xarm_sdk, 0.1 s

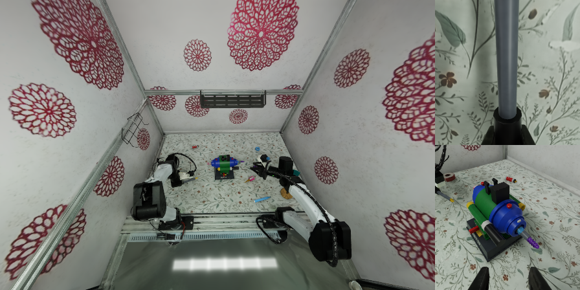R 268 -168 190, 53 77 -36, 82 -57 -1, 35. L 229 318 45, 2 -5 -100, -94 -34 0, 20. Camera -137 65 878, 65 -1 -76, -2 -100 0
right.set_servo_cartesian([268.4, -168.1, 190.3, -179.1, -69.1, 54.5])
right.set_gripper_position(317)
left.set_servo_cartesian([229.2, 318.4, 45.4, -179.7, -3.3, -70.4])
left.set_gripper_position(181)

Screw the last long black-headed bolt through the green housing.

right.set_servo_cartesian([268.3, -168.1, 190.6, -179.5, -69.2, 54.8])
right.set_gripper_position(323)
left.set_servo_cartesian([234.6, 314.3, 49.8, -181.0, -2.3, -49.3])
left.set_gripper_position(0)
